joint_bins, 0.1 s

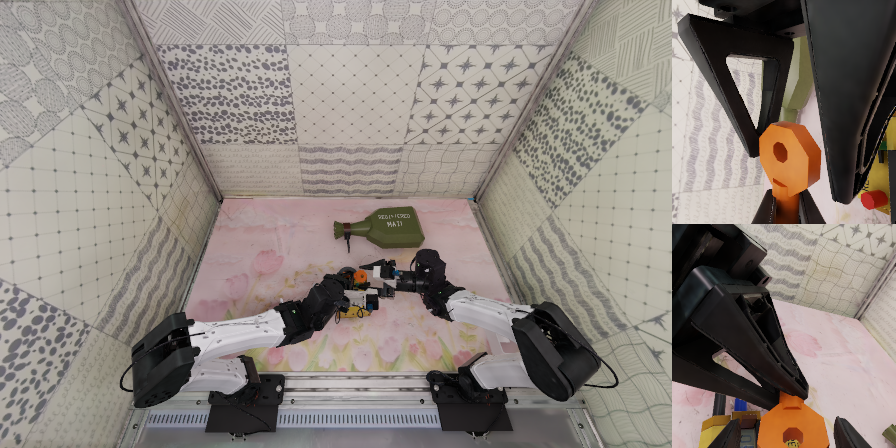R joints 30 79 31 33 -48 -31, 246 -19 184, 19 96 -18, 94 -13 32, 55. L joints -61 71 35 12 -28 63, 249 19 184, 79 -49 -37, -45 -6 -89, 14. Camera -128 62 882, 63 0 -77, 0 -100 0

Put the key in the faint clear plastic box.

128 128 128 128 128 128 150 128 128 128 128 128 128 0
